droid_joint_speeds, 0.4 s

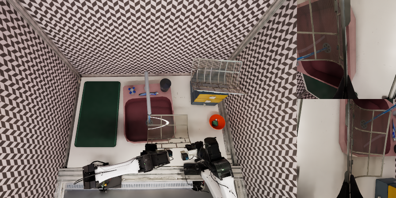R joints 12 36 47 -69 -26 -82, 136 -201 195, 37 52 -77, 88 7 47, 1. L joints -79 89 78 -66 -24 15, 134 5 178, 43 -13 -90, -90 -2 -43, 0. Camera 89 27 1150, 35 0 -94, -1 -100 0

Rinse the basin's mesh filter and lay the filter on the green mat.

[-0.01, 0.00, -0.01, 0.00, 0.01, 0.01, 1.00, -0.01, 0.01, 0.00, 0.01, 0.00, -0.01, 1.00]
